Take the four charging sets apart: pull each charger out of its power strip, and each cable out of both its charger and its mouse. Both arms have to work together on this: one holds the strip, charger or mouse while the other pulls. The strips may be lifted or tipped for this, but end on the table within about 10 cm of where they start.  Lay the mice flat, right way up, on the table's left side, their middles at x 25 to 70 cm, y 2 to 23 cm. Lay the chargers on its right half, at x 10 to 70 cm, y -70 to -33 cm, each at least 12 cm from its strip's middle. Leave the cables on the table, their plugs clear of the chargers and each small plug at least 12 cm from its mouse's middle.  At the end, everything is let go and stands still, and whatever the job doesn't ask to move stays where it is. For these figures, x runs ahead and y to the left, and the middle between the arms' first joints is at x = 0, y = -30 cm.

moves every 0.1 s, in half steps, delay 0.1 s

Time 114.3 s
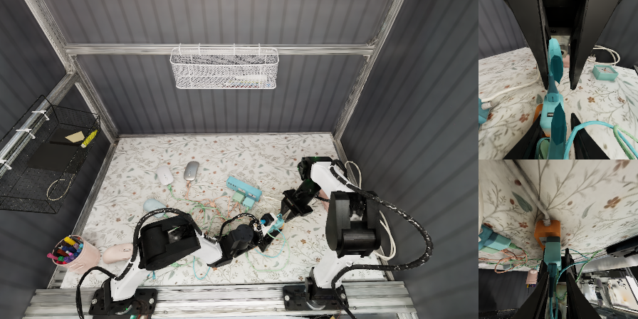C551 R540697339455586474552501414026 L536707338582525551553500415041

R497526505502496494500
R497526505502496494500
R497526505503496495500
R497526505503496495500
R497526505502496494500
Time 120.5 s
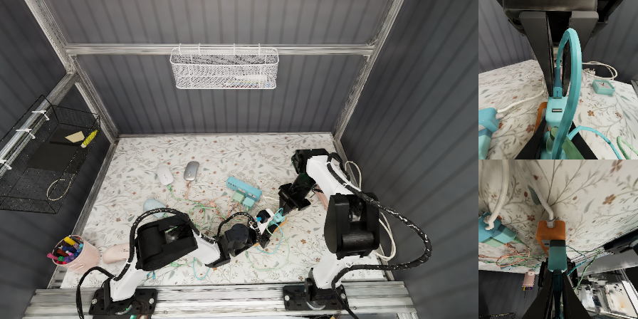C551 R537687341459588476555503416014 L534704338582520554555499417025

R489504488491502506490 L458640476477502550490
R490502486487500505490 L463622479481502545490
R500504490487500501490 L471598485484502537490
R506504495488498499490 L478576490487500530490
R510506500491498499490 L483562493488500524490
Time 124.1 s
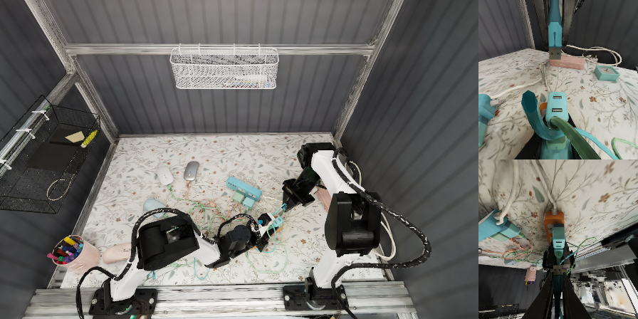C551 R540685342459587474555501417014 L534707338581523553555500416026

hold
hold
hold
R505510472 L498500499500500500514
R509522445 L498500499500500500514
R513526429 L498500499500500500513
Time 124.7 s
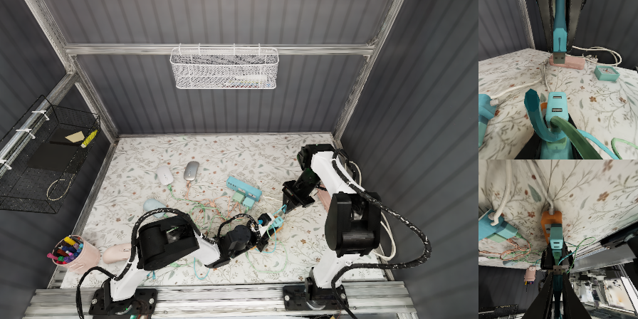C551 R540688337459586470555497416014 L534708337581526553555500416038

R514528439509500501490 L502490501
R514538449512498501490 L503490502
R513542460510496500490 L502490501
R513552475510496500490 L502490501
R512560489513496499490 L502490501
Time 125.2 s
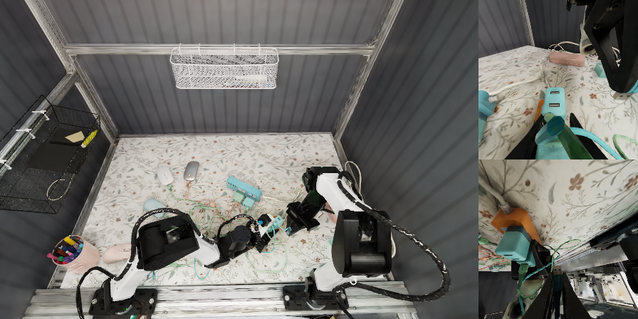C551 R542696323458585469553496416014 L534708337581526553555500416038

R514570498514496498490 L489490492
R514572505514496498490 L476490486
R512564514515496496490 L464490478
R513560516514496498490 L463490476
R513550516512496496490 L463490476
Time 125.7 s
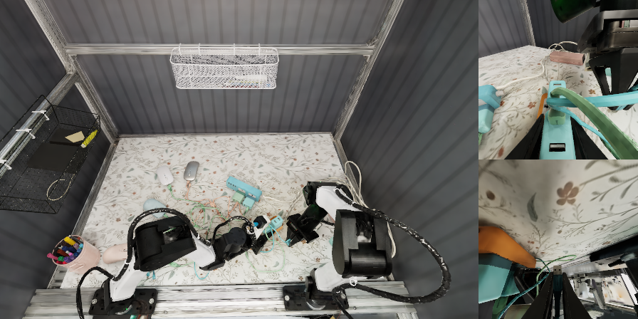C551 R543707320457585470553497415014 L529708336581525553555500416039

R512542514511496495490 L464488478
R511528515511494495522 L477488484
R510518514508496496522 L491488491
R509510511505496496519 L502486497
R510508507505496496500 L507484497
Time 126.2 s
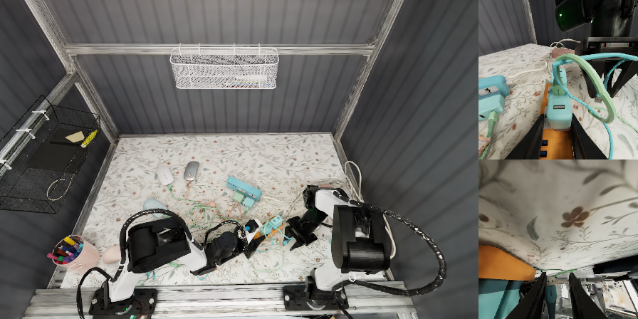C551 R544713321457586473553500415035 L523709333580526553555500417039

R508506506503496495500 L507484497
R508506506503496495500 L507484497
R519478511 L507484497
R529450518 L507484497
R539424525 L506486499
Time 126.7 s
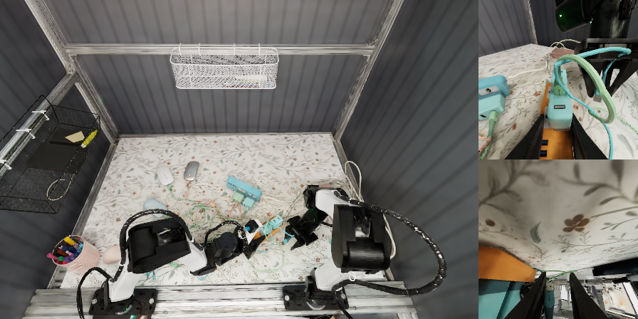C551 R546711322458587474554501416035 L523708332580526554556500417039

R530410526500500500500 L506486499
R517404517497502500500 L504488501
R509408509493504503500 L504488501
R486412510492514501500 L503490502
R465416515493524503500 L503490502
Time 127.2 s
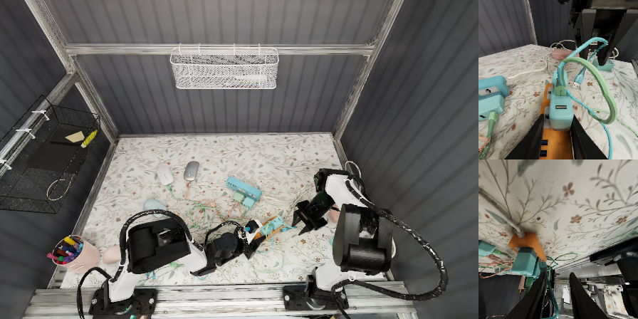C551 R551697331459588478552503414035 L523708332580526554555500417039

R449420518493530503500 L503490502
R435418523494536505500 L503490502
R432416528495540507500 L503490502
R433418529495542507500 L503490502
R450436519497534505500 L503490502
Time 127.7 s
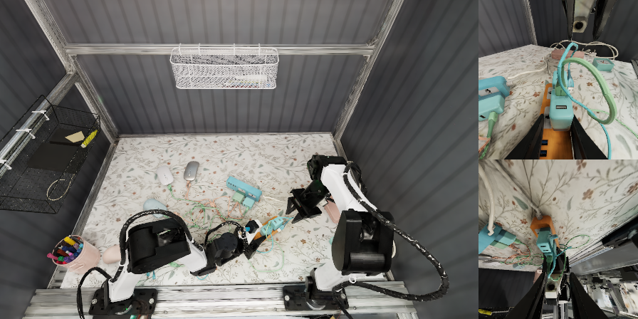C551 R543686336456588483539501408035 L523708332580525554555500417039

R458458512497520505500 L503492502
R458474507497508505500 L503492502
R462492502498490506500 L502492501
R468506500499480504500 L502494501
R478516500499476504500 L502494501
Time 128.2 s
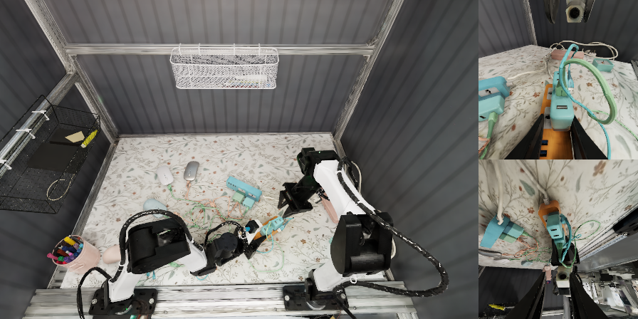C551 R535682338455588482535499406035 L523708332581525554555500417039

R483516500502476504500 L502494501
R486514500502478504500 L502494501
R488512499503480502500 L502494501
R490514498503480502500 L502494501
R490516498503480502500 L502496501
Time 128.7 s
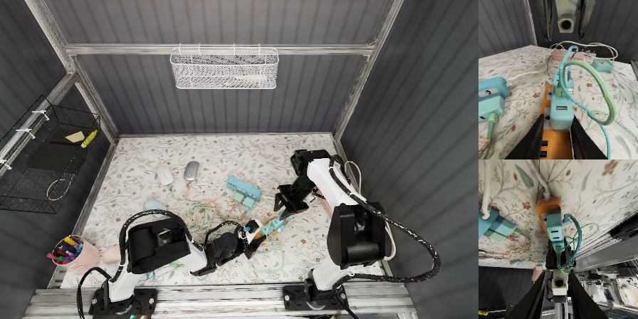C551 R533685337456587477546499411035 L523707332581525554555500417039

R491518496502480501500
R492514497502486501500
R494508498503490500500
R496502499
R496502499
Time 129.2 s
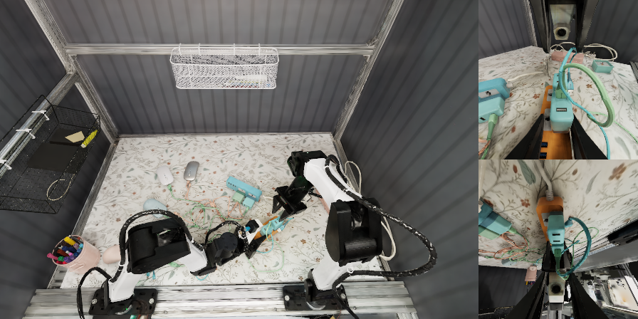C551 R533688337458587474553500415035 L523707332581524554555500417039

hold
hold
hold
hold
hold
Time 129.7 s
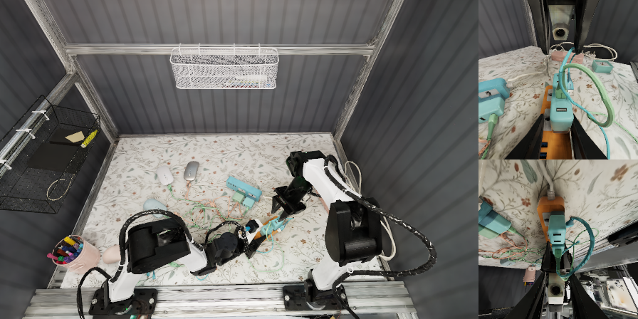C551 R532688337458587474554500416035 L523707332581524554555500417039

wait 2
R492518494500500500494
R482532490500500500494
R481538489
R481532496
R482524505506504502500
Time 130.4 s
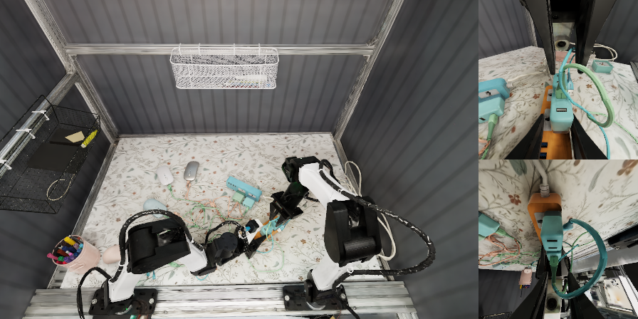C551 R530693334460587471557498418030 L523707332581524554555500417039

R484518506506504502500
R485514507506504502500
R489508505505506503500
R490506503503506502494
R489506502503506502494
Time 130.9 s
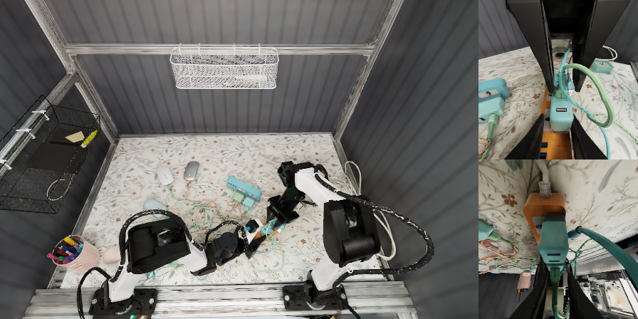C551 R528698333460587472557499418029 L523707332581524554555500417039

R486506502
R487506501
R490500503
R492498504
R492498504
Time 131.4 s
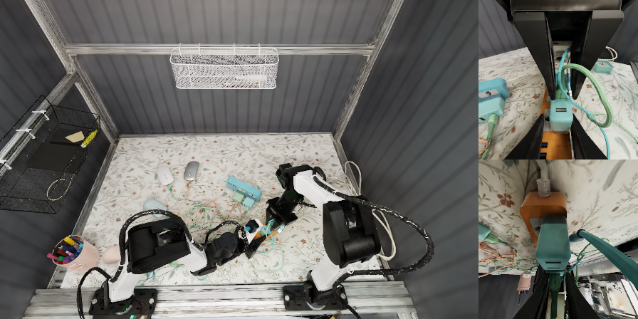C551 R527700333460588473556500417025 L523707332581524554555500417039

R495498504
R495496504
R495496504
R495498504
R496498502
R496498502
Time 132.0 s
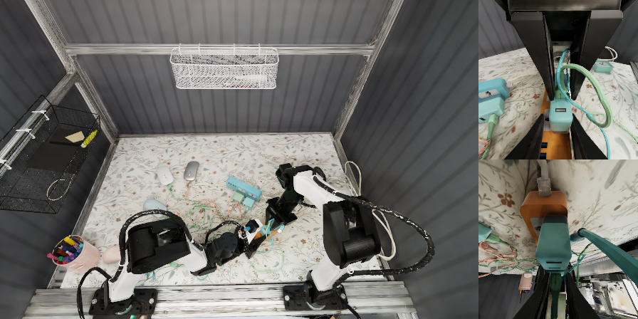C551 R527700333459587473555500417025 L523707332581524554555500417039

hold
hold
hold
hold
R500498500500498500475 L500500500499500502462
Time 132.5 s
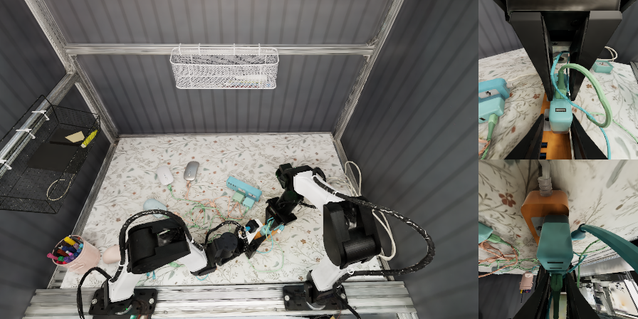C551 R526700333459587474555501416025 L523707332581524554555500417039

R499498502500498500475 L500500500499500502462
R500498503500498500483 L498500503500498503476
R500498503500500500483 L499500502502498501476
R500498503500500500483 L499500502500498500476
hold
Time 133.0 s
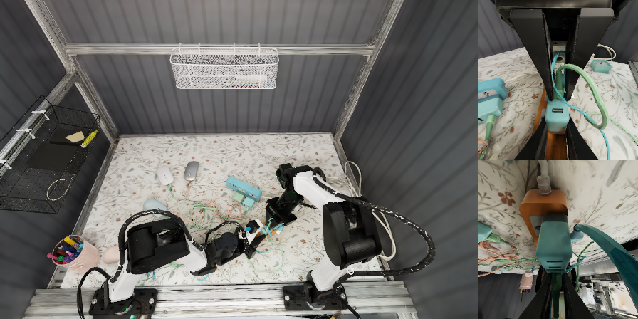C551 R526700333459587474555501416018 L524707332581525553554500416026

L498500503
L488530499496498512490
R499498502 L477558494492500521490
R498498503 L471576492489500529490
R499498502 L465596488486500534490
R499500502 L457618482483500542490
R496470502499502504490 L459618481483500542490
R492440501498502506490 L459616481483500542490
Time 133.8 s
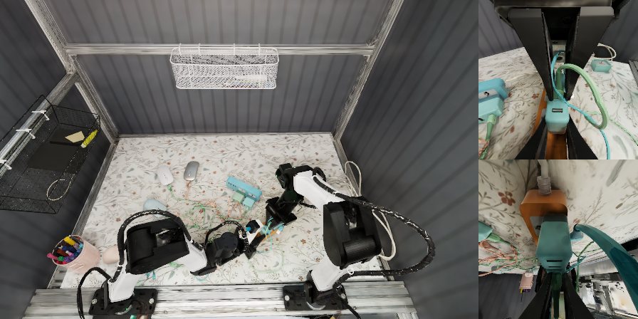C551 R526700333459587474555500416018 L524707332581525553554500416026

R488412499498504510490 L458614483484500540490
R486420495499504512490 L455622481483502542490
R483438493498504513490 L453638477480502547490
R482454490500506514490 L450652474479504551490
R482458490500506514485 L450650474479504551490
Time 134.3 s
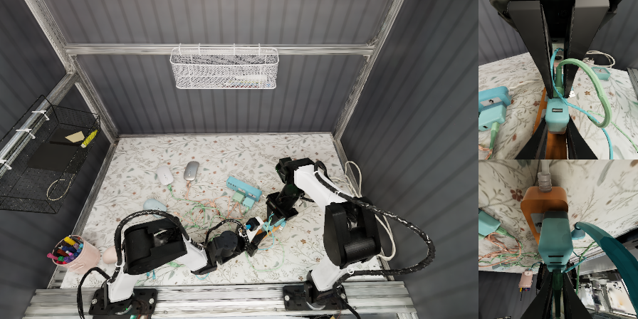C551 R526692335459587474556501417014 L523707332580526554556500417026

R491460484498504510486 L463610479484504537490
R497458483494502505486 L463608479485504539490
R507466493496502499486 L473584483489502529490
R517478497 L479566488491502523490
R521492495496500495490 L484552491495502518490
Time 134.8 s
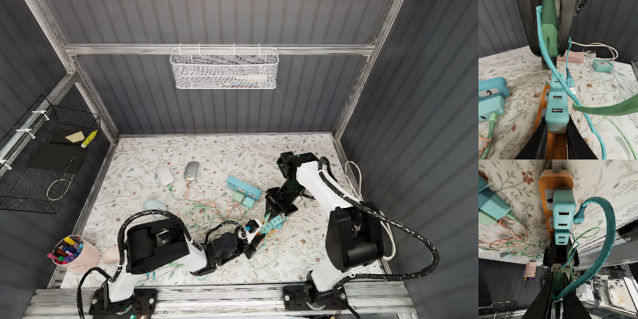C551 R524685335455586475555504416014 L523707332580525554556500417026

R519498494496500495490 L483552493495502518490
R519500497499498494490 L487540494495502514490
R520504499499498494490 L492532494496502512490
R522504500500498493490 L495524494497502508490
R520506502500498493490 L498520496498502506490
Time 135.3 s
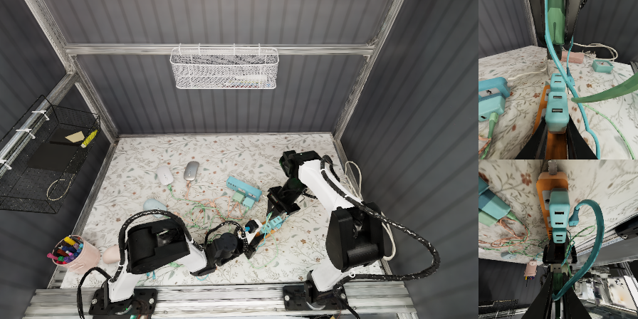C551 R526684334455585474554503416014 L523707332581525554556500417026

R519506501500498493490 L500516497498502506490
R519506501499498492490 L500512497499502504490
R519508501499498492490 L503506500500502503490
R519508501499498492490 L504500501502502501490
R519510501497498493490 L504500501
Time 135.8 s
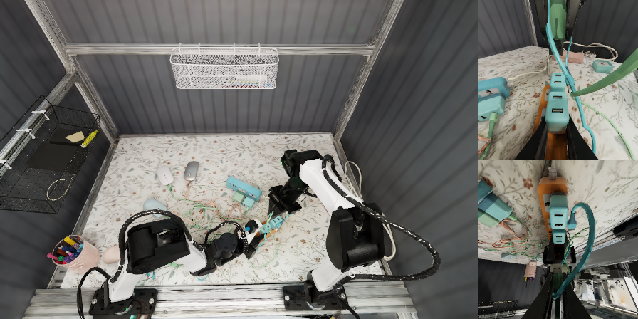C551 R527683335456586475554503416014 L523707332581524554556500417026

R516510501497498493490 L506500499
R514508500497498493490 L506500499
R513508499499498494490 L506500499
R513508499 L506500499
R510508500 L506500499
